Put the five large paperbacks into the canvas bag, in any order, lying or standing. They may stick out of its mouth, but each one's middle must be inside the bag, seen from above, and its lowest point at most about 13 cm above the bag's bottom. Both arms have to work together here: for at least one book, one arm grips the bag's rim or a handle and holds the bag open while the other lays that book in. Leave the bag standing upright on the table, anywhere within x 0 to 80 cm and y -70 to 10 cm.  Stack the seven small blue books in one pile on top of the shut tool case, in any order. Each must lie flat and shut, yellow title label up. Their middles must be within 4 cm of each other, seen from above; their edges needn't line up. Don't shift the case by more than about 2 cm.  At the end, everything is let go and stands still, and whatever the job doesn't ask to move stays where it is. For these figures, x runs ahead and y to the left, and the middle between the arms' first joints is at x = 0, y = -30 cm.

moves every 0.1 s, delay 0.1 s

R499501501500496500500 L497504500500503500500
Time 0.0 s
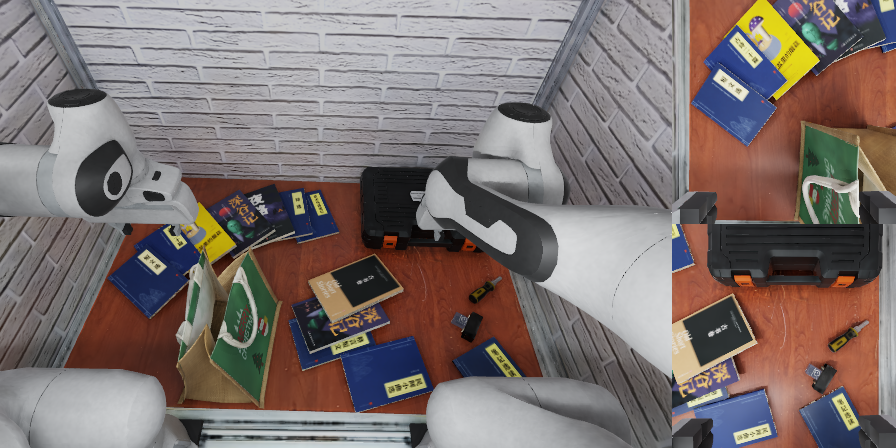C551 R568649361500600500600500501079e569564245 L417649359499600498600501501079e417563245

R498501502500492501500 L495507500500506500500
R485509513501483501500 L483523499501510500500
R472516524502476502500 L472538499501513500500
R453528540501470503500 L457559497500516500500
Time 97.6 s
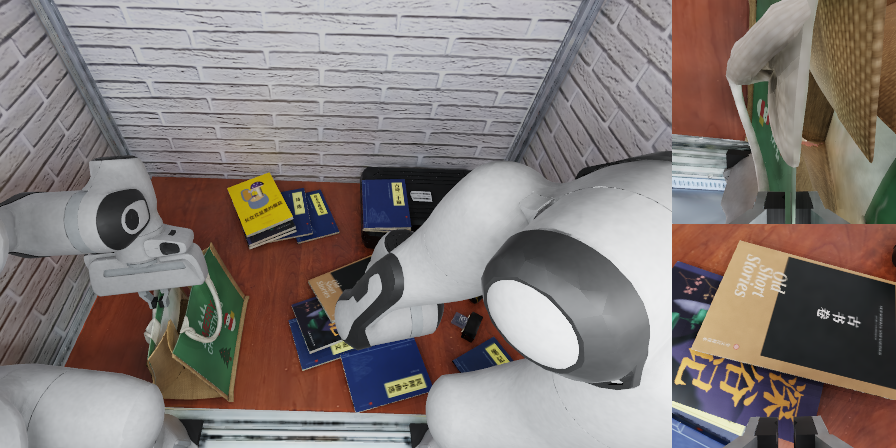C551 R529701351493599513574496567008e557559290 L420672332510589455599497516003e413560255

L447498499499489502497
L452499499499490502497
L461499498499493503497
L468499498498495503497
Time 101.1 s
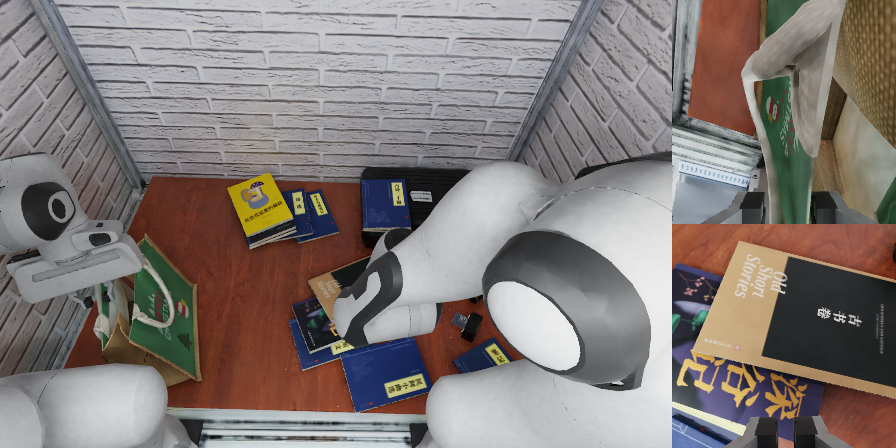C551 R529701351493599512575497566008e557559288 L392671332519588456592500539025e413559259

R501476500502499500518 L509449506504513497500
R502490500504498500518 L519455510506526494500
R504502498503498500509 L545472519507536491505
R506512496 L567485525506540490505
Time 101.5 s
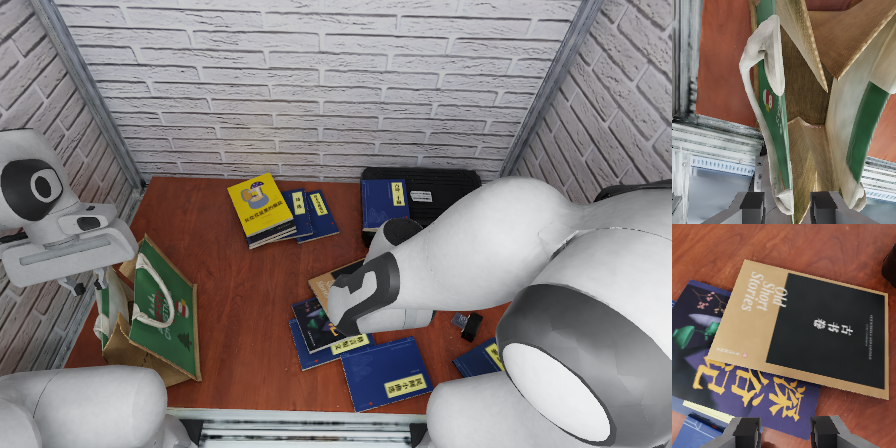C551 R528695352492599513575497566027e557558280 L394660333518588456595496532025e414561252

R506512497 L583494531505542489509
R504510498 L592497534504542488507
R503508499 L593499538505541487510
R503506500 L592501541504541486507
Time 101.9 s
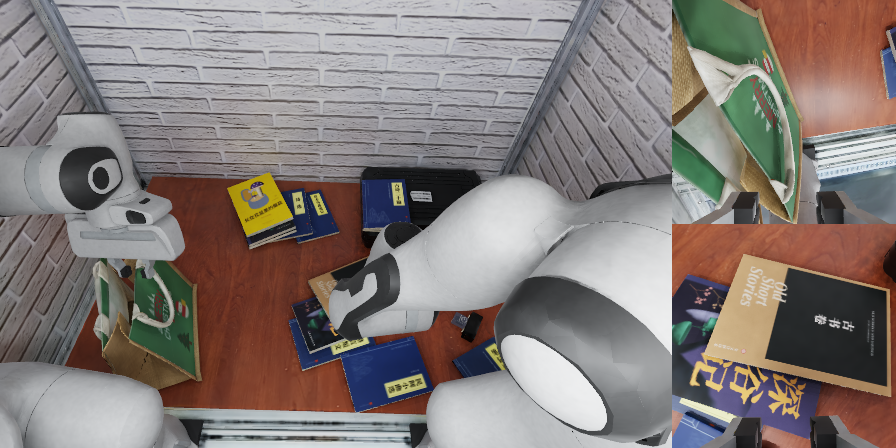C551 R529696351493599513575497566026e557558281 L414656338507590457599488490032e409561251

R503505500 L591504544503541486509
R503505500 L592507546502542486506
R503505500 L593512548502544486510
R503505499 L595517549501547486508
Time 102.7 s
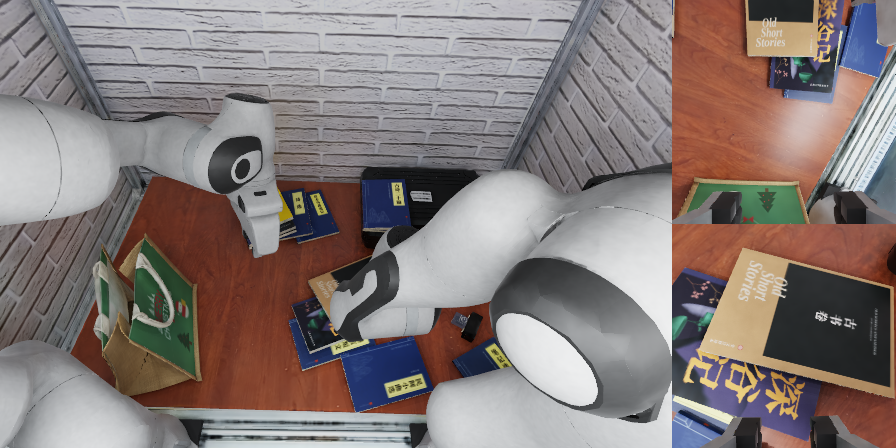C551 R529698351492599513574497567026e557559285 L464657359493595470546476414051e417557278

R499498500 L565544542502552484511
R499498500 L558547540503553484508
R499498500 L550551539503553485511
R499498500 L546553538504553485507
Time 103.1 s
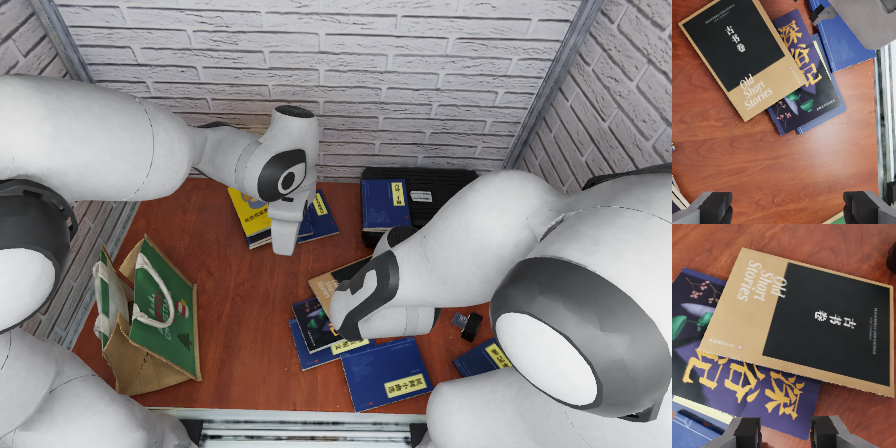C551 R530698351492599513574497567026e557559285 L482667369493597479492478403062e428559292

R499498501 L543554537505553486510
R499498501 L543555537505554486507
R500498501e495500495 L539558535505549487509
Re495500495 L536562533504544488506
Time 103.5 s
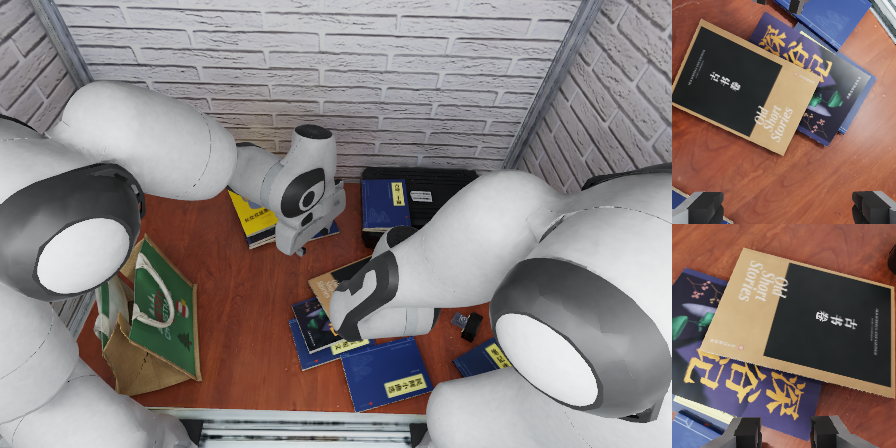C551 R529698351492599513574497567026e557559285 L495682379499599488435490425072e437565305

R501498501 L527561527503532491505
R501498501 L520559521501521493500
R501498500 L514548515500512496500e503529545
L510537512500507497500e496524539
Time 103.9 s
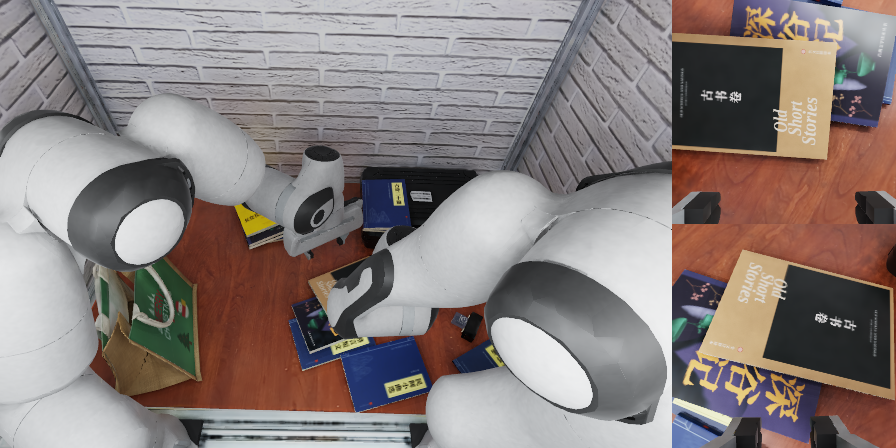C551 R529698351492599514574497567026e556559284 L501697384502600491414498449075e443571316

L509523510499503496500
L508513510499501496500
L508508508500500497500
L509507507
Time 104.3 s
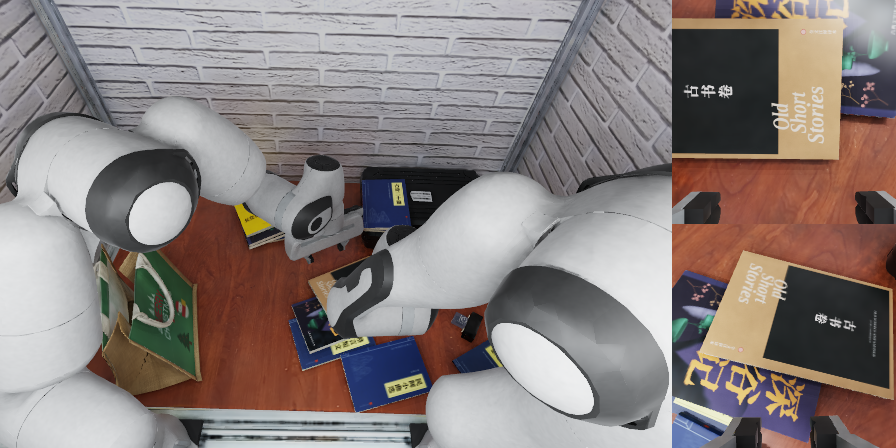C551 R529698351492599514574497567026e556559284 L501703385503600491412498453075e442575322

L510507505
L509508505
L507508505
L504508505
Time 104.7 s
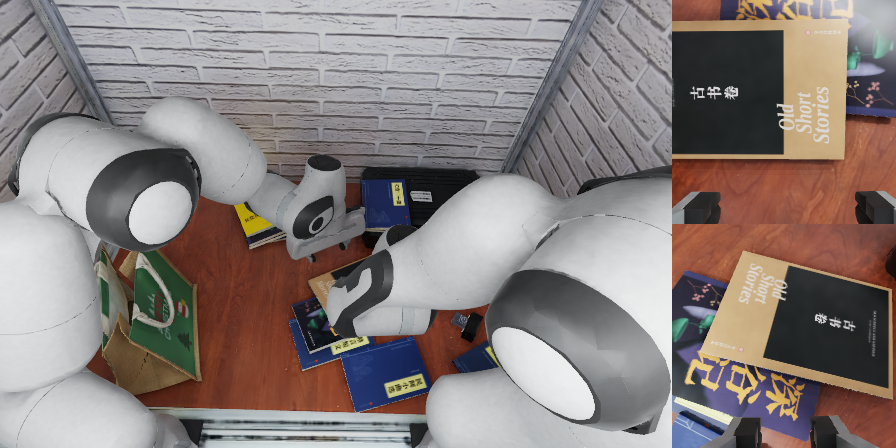C551 R529698351492599514574497567026e556559283 L502703386504600492412499453075e442576323

L502506504
L501503502
hold
L500497499
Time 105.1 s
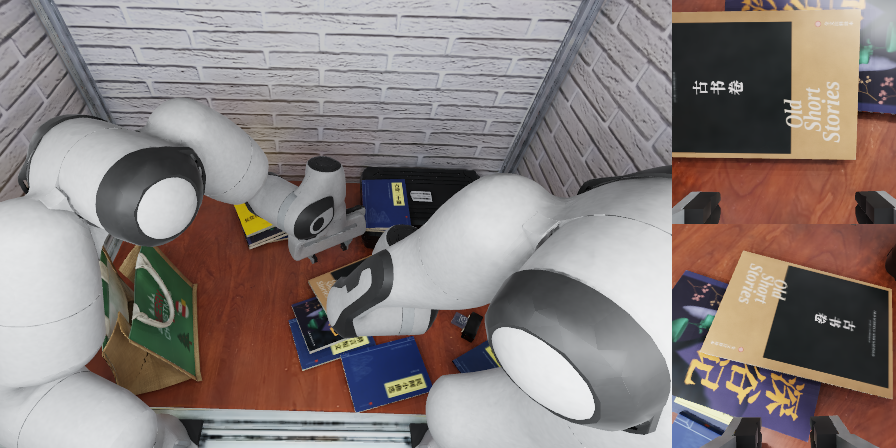C551 R529698351492599514574497567026e556559283 L503705387505599491412500453075e442577325

L500497499
L499497498
L498497498
L498497498
L498497498
L498497498
L498497498
L498497498
L498497498
L498498498
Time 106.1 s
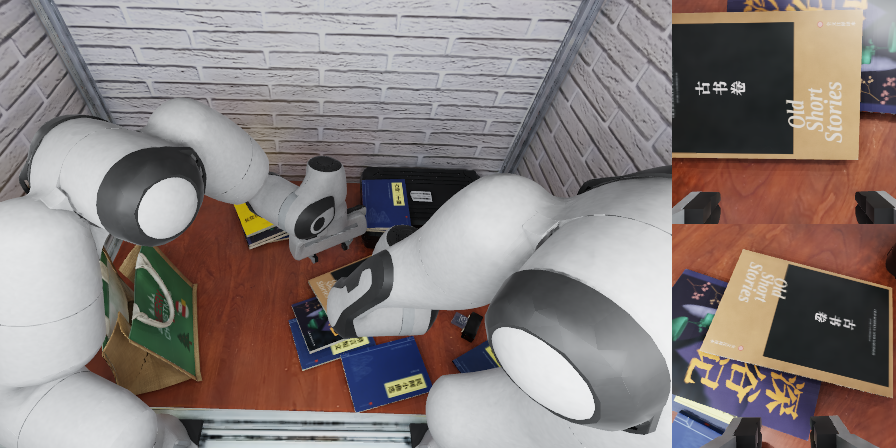C551 R529698351492599513574497567026e556559283 L503705387505599491412500453075e442578325

L498498498
L498499497
L498500498
Re500500501 L498500498
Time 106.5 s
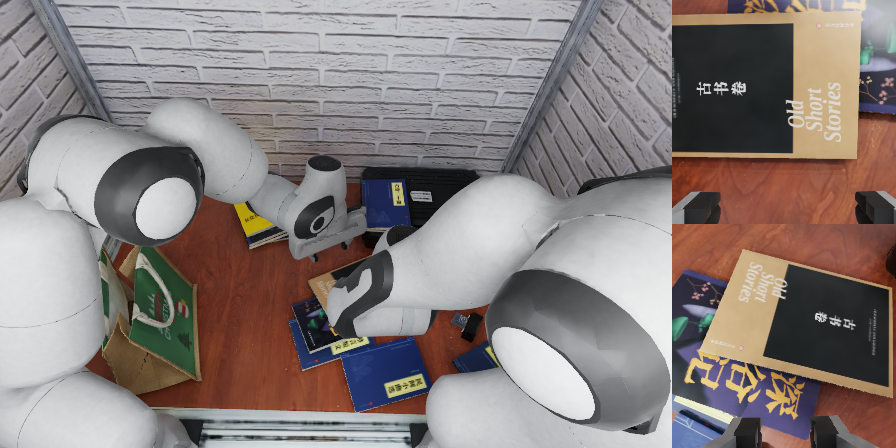C551 R529698351492599513574497567026e556559283 L503705387505599491412500453075e442577325

R499500501500501500500e501500503
R497501502500502500500e503500505
R495501503500504500500e505500509
R492502504500506501500e507500512
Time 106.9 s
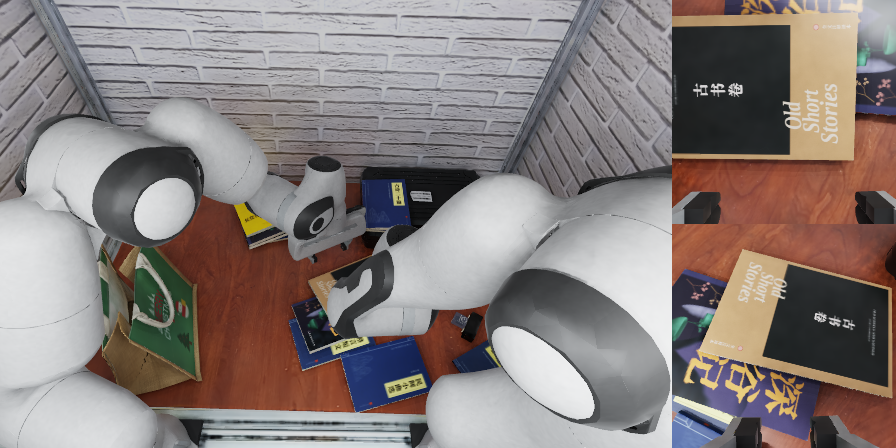C551 R529698351493599513574496567026e556559283 L503705386505599491412500453075e442577325

R490503503500507501500e509500516
R488506502500508502500e509501521
R488509500500508502500e508502525
R488513498499509503500e506503529
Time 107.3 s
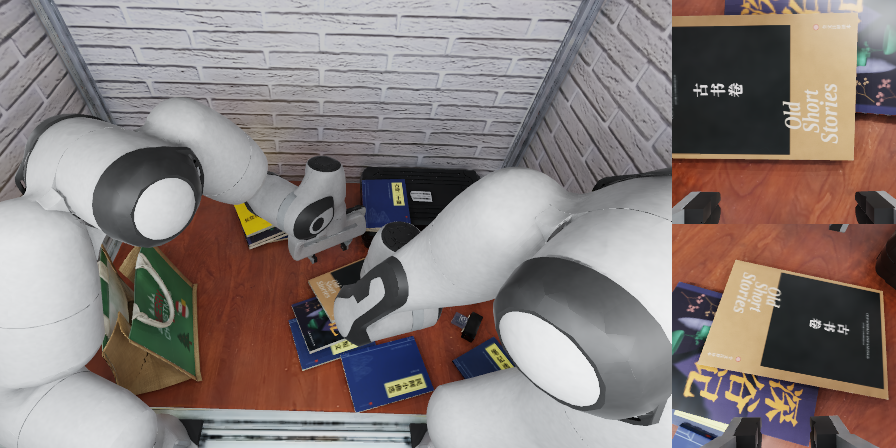C551 R528697353494599515578496562026e558559285 L503705386505599491412500453075e442577325

R489516496498509503500e504504531
R490517495498509502500e502505531
R491517493498508502500e500505530
R493517493498508502500e498506528
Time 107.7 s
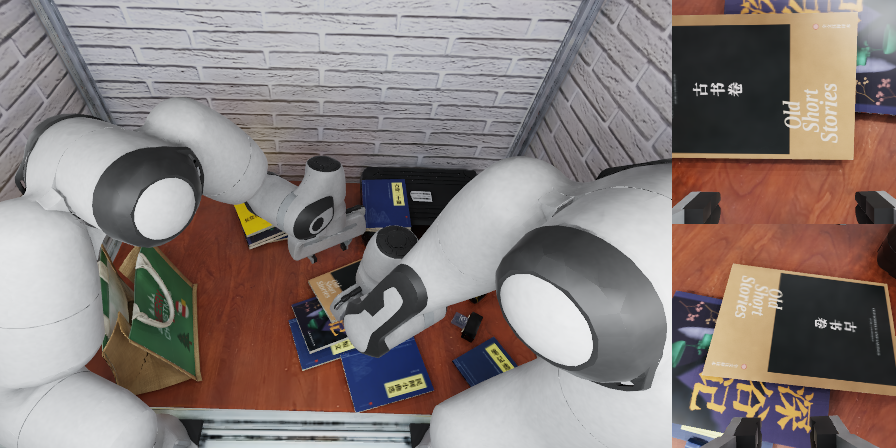C551 R525699352493599515583497556026e560559289 L503705387505599491412500453075e442577325

R495516493498508502500e497506526
R496516492498507501500e496506524
R498514493499506501500e496506522
R499513495499505501500e496505520
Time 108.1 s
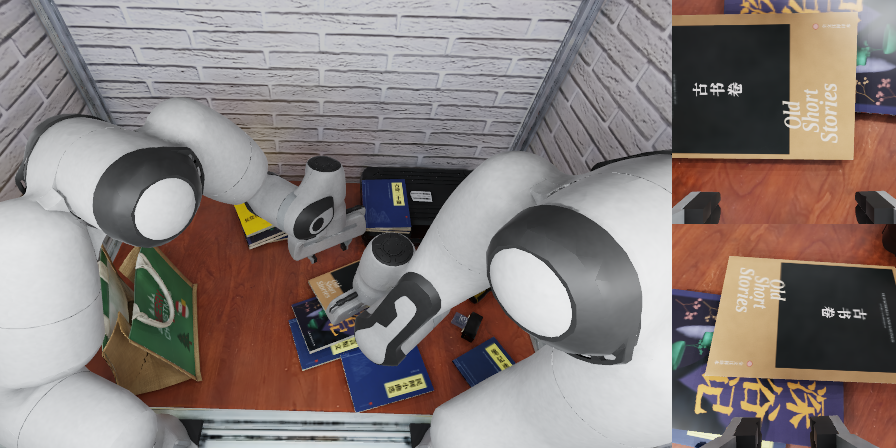C551 R524702349493599514586499551026e560560293 L503705386505600491412500453075e442577325

R499511497499504501500e495505517
R497509498499503501500e494504514
R495507498
R495506499
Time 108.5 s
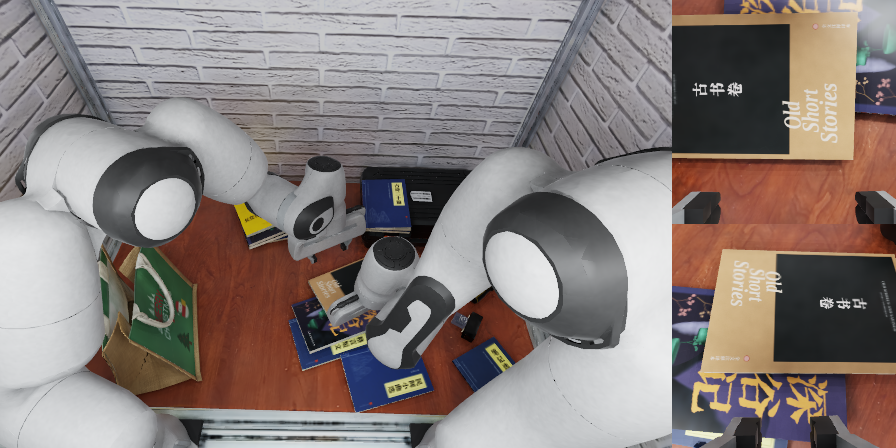C551 R525703348493599514588499548026e560560296 L503705386505600491412500453075e442577325

R497506500
R498506501
R498506502
R498505502
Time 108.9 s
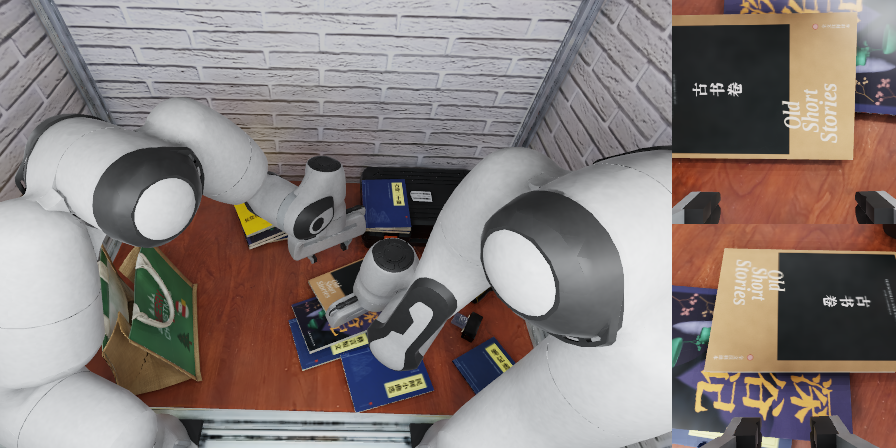C551 R524704348493599514588500547026e560560296 L503705386505600491412500453075e442577325

R498503502
R498502502
R499500501
hold
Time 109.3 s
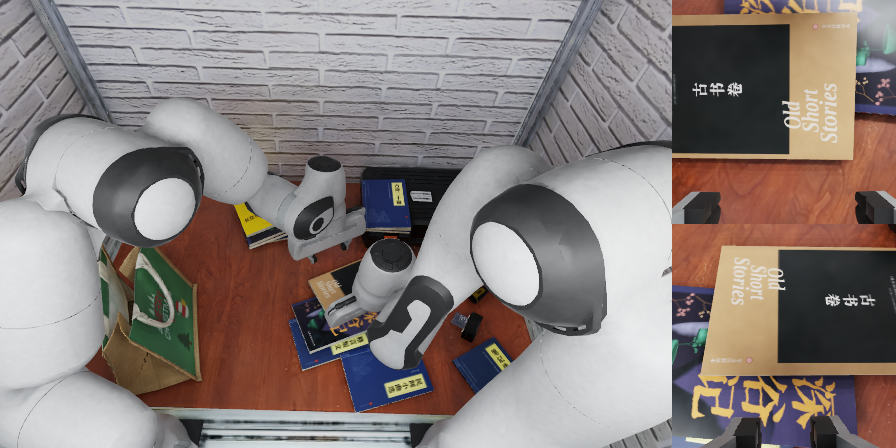C551 R524705348493599513588500547026e559561298 L503705386505600491412500453075e442577325

R501498499
R501498499
R501498499
R501498499
R501498499
R501498499
R501498499
R501498499
R501498499
R501498499
R501498499
R501498499
R501498499
R501498499
R501498499
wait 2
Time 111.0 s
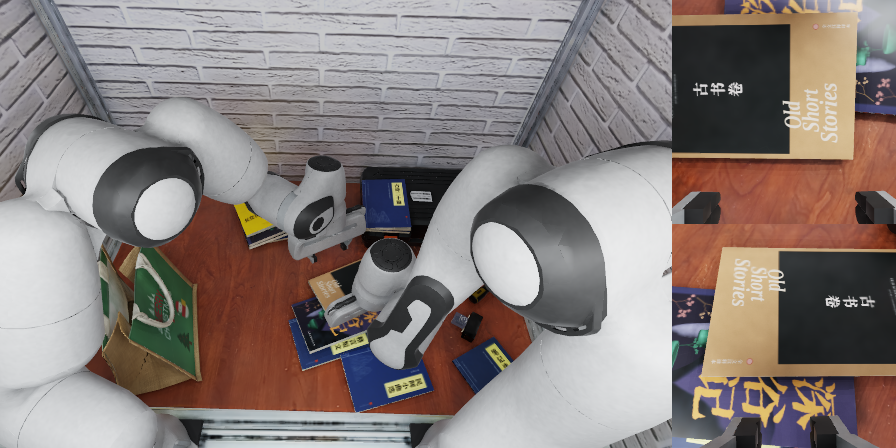C551 R524705348493599513588500547026e559561298 L503704387505600491412500453075e442577325

hold
hold
R500506500 L501506500
R500512501 L501512500
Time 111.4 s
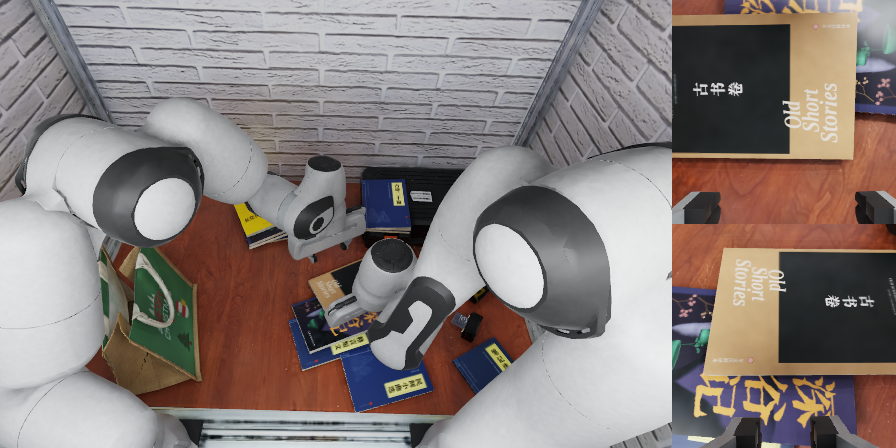C551 R524705348493599514588500547026e559561298 L503704387505600491412500453075e442577325

R500523500 L501523500
R497535500 L501534500e498521525
R496539500 L502537501e496523529
R498540502 L503536503
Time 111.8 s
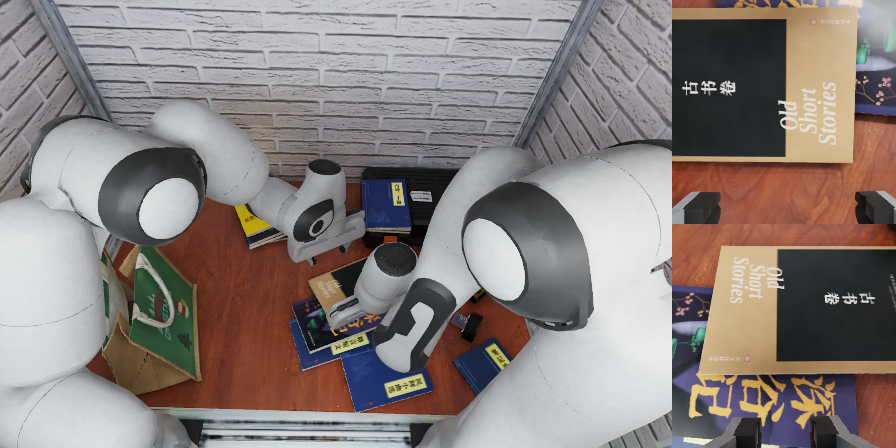C551 R524707347491599514588501547026e556562300 L502708386503600490412498453075e442578326

R499535506 L505530505500500497500
R499529509 L505523506501500497500
R498524509 L506518506501501497500e490517521
R497521508 L507515505502501497500e489515519
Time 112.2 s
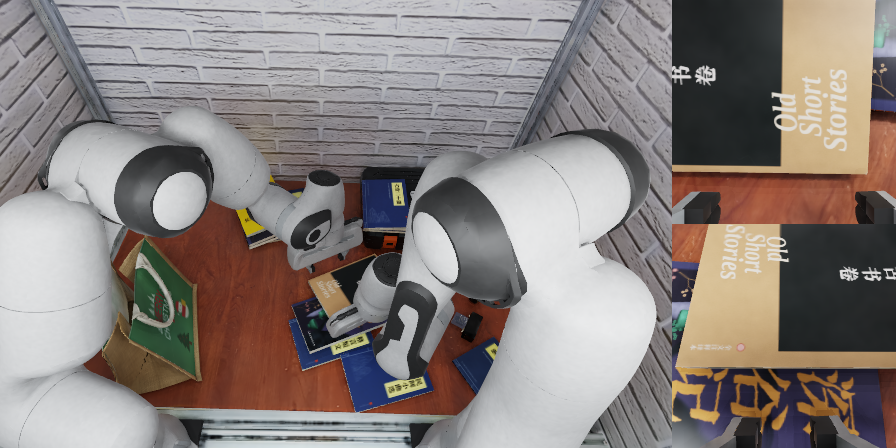C551 R525713346491599513588502548026e548566307 L501715385503599489412497452075e442582331

R497517508 L507511505501501497500
R497515507 L506509505501500496500
R498513507e478513510 L506508505501500497500
R498512507 L506507504501501497500
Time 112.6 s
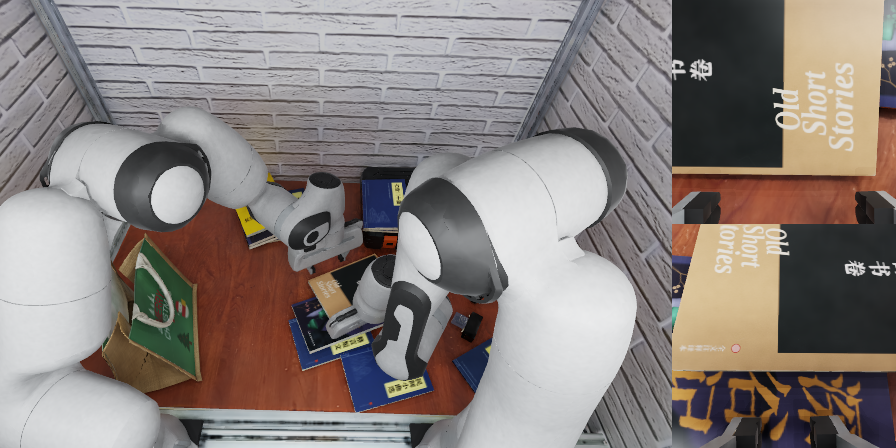C551 R525716347491599513588501548026e546568309 L501717386502599490412497452075e440584333

R498512507 L506507503502501497500
R498512507 L506507503501501497500
R498512505 L505507502
R500510502 L503506502
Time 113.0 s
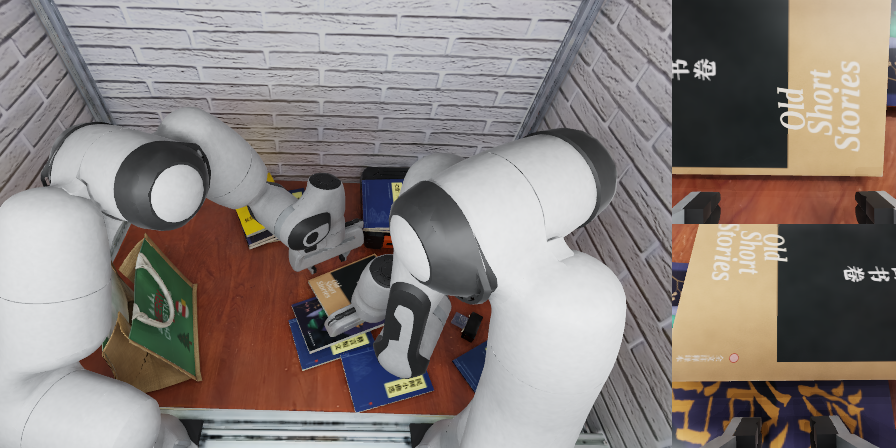C551 R524716348492599514588501547026e543569310 L502717386504599490412499453075e440585334

R502508500 L502503502
R502504499
hold
R501498499 L500498499
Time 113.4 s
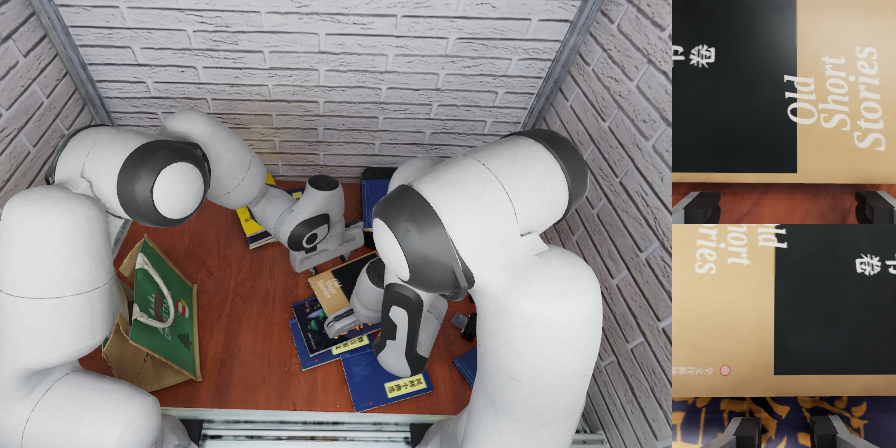C551 R524719348493599513588500547026e540572312 L503719387505599490412500453075e439587336

R500496499 L499498499
R500496499 L499498499
R500496499 L498498499
R500496499 L498498499
R500496499 L498498499
R500496499 L498498499
R500496499 L498498499
R500497499 L498498499
R500497499 L498498499
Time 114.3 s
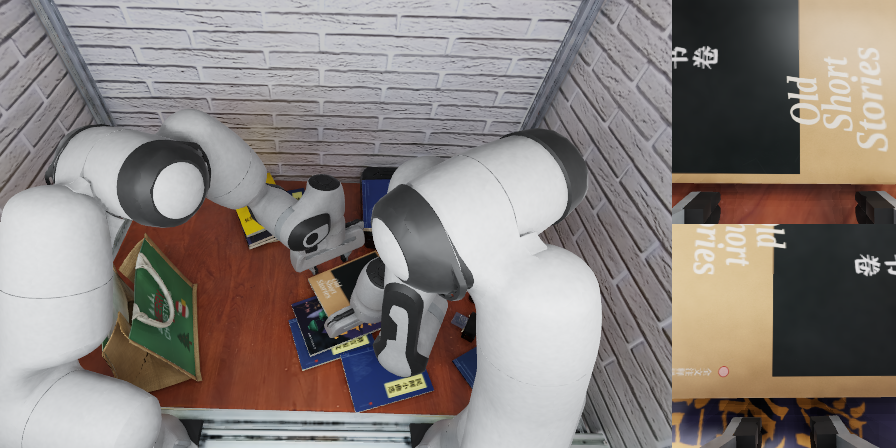C551 R524719349493599514588500547026e540572312 L503719387506599490412500453075e439587336

R501498498 L498498499
R502499498 L498498499
R502500498 L498498499
R502500499 L498498499
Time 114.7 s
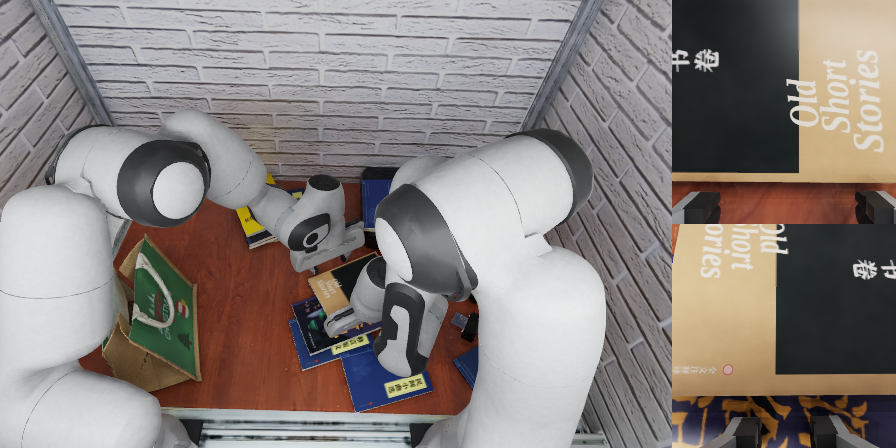C551 R524718349492599514588500547026e540571311 L503719387506599490412500453075e439587336

L498499499
L498499498
L498500498
hold
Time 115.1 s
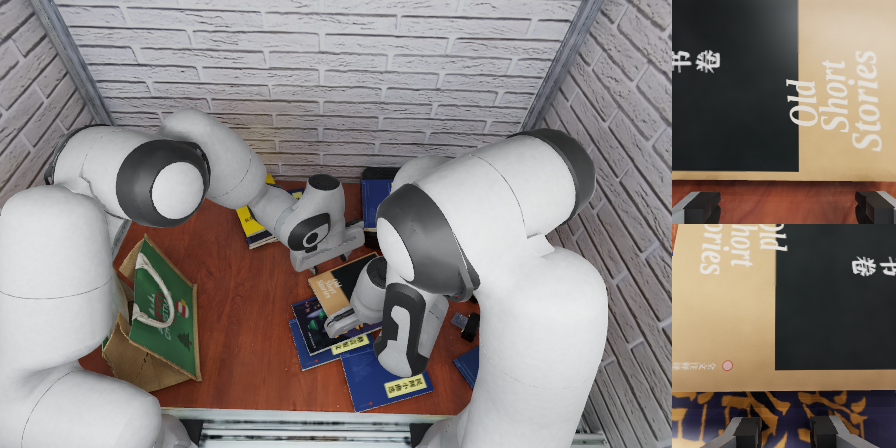C551 R524718348493599513588500547026e541571311 L503718387505599490412500453075e439586336

hold
hold
hold
hold
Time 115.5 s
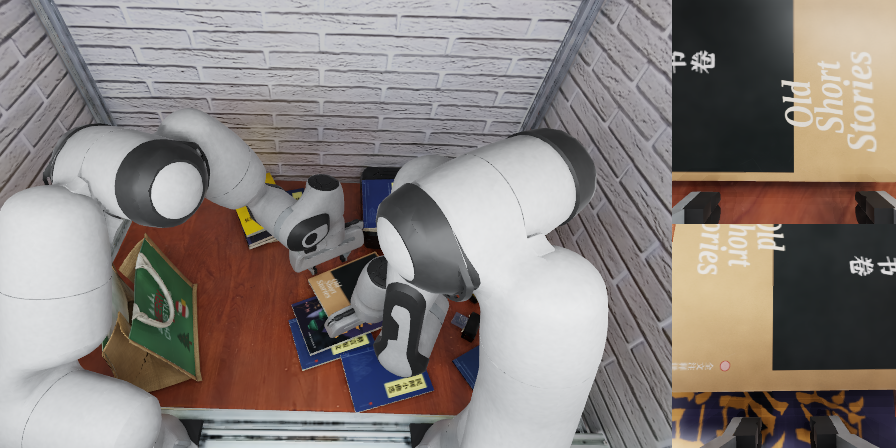C551 R524718348493599513588500547026e541571311 L503718387505599490412500453075e439586336

hold
R498501501 L501501500
R497502502 L500502500
R496502503 L499504500
R495503504 L499505500
R495504504 L499504500e492505507
R495505504 L500504500e490505508
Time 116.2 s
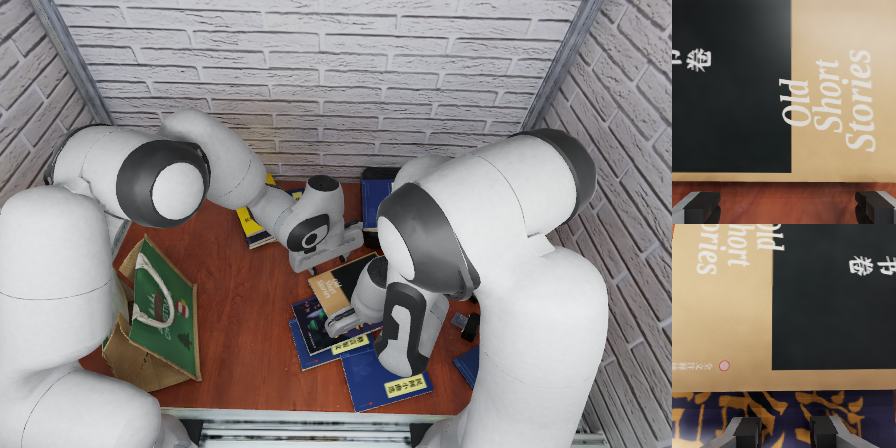C551 R524718348493599513588500547026e541571311 L502719386505599490412500453075e439586336

R496506504 L501503501
R496507503 L502503501
R496507503 L502504501
R496507503 L502504500
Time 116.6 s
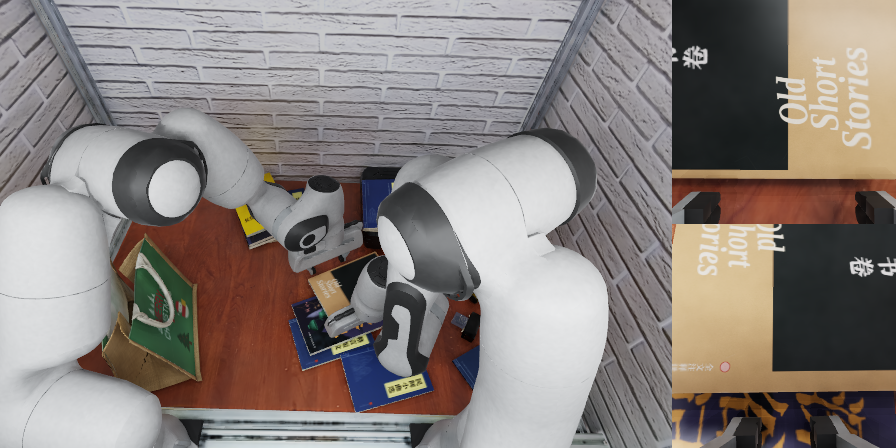C551 R524718348493599513588500547026e541571311 L502718387504600492412499453075e438586336

R496507503 L502505500
R496507503 L503505500
R496507503 L503504501
R498507503 L503502502
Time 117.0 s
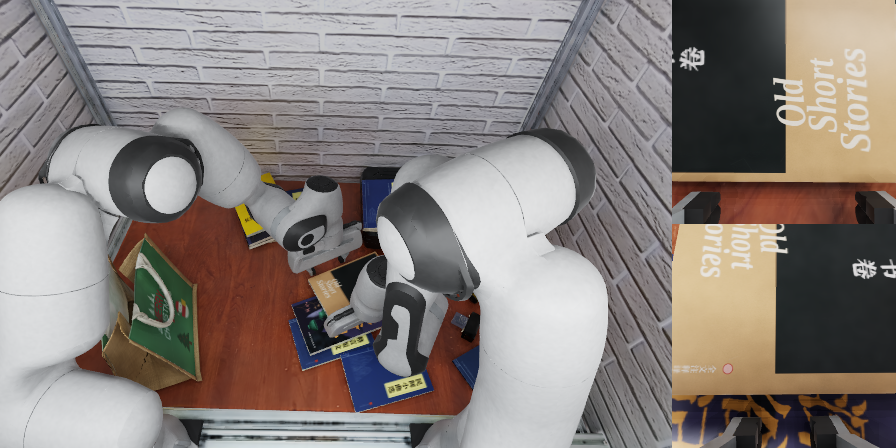C551 R524718348493599513588500547026e541571311 L502719386505599490412500453075e436587337

R499506502 L503500503
R500504502 L503499504
R500502501 L502500503
L501500502
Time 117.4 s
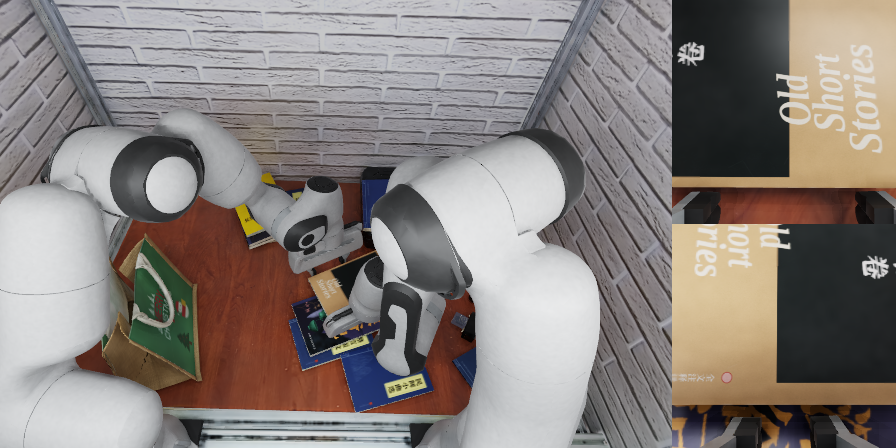C551 R523720349493599513588500547026e539572312 L502719386505599490412500453075e436587338

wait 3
R500501501 L500500499
R500500501 L501500498
L502500496
L502500495
L503500493
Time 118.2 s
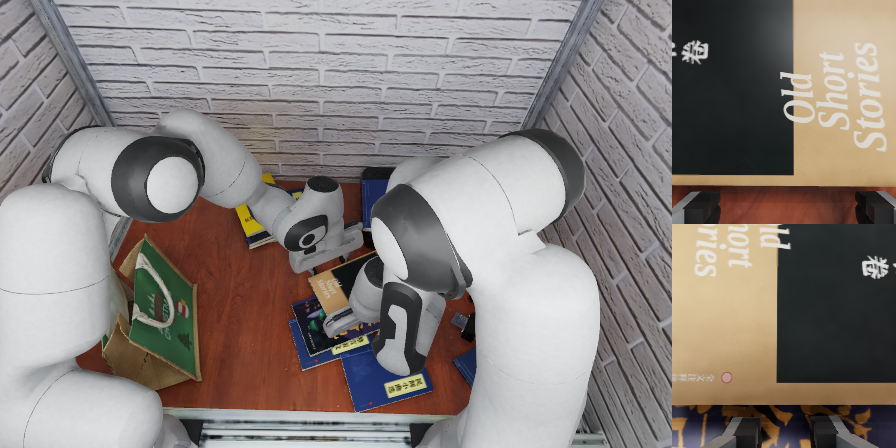C551 R523720349493599513588500547026e539572312 L502720387505599490412500453075e436588338

L503500493
L503500492e496500501
L502500491e496500501
L502500490
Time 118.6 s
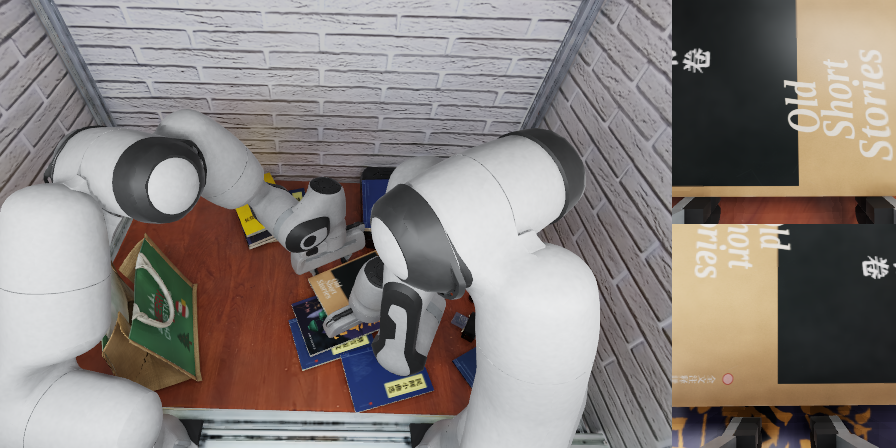C551 R523720349493599513588500547026e539572313 L504720386505599491412500453075e437588338

L501500490
R497499506501501501500 L502501488
R495497510502501501500 L503501486498501500500
R494496514503501501500 L504500483
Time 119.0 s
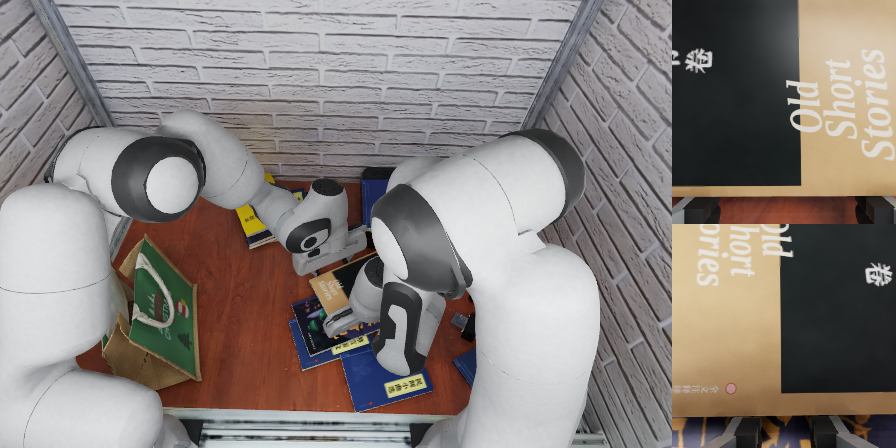C551 R523720349493599513588500547026e540572313 L505720385505600491412500453075e437588338

R493495515503501501500 L505500480498502500500
R491493519504501501500 L507499477497502500500
R489492522504501502500 L509499473497502500500
R489492522504501502500 L509499473497502500500
R489492522504500502500 L509499473497502500500
R488489522506500502500 L508496473496502499500
